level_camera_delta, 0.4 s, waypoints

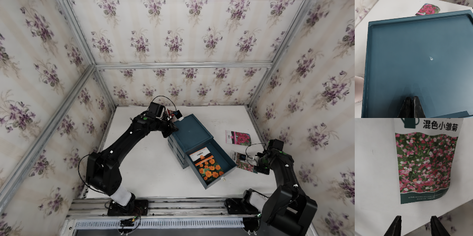R 447 810 330, 8 96 26, 31 -27 91, 33. L -9 657 474, 69 67 28, 37 1 -93, 0. Camera 889, 0 76 65, 100 0 0

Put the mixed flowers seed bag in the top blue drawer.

R506564496470500516501 L495513497495498505500
